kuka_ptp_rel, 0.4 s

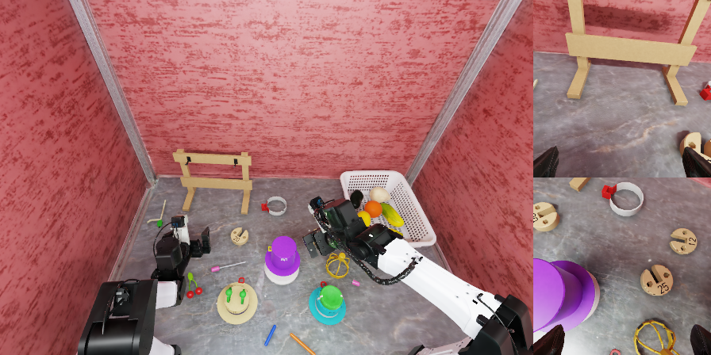R joints 35 85 70 -37 7 1, 339 -93 195, 58 25 -77, 49 -86 9, 91. L joints 5 88 21 50 8 -4, 392 311 118, 95 -7 -29, -4 -99 11, 91. Camera -97 72 888, 69 0 -72, 1 -100 2

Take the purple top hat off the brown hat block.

R: PTP_REL {A1 3.60, A2 9.88, A3 13.71, A4 -11.20, A5 -3.29, A6 -1.15}
